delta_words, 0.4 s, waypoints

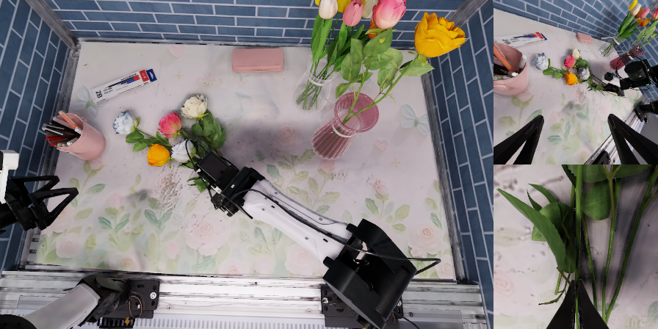R -41 727 115, -16 98 12, 62 1 78, 4. L -386 552 102, 61 54 57, 79 -49 -37, 92. Camera 747, 1 96 26, 100 -1 0

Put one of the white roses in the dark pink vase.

R right 39 up 198 away 7 tipaway 23 cw 7 tipleft 25 close 4 L right 0
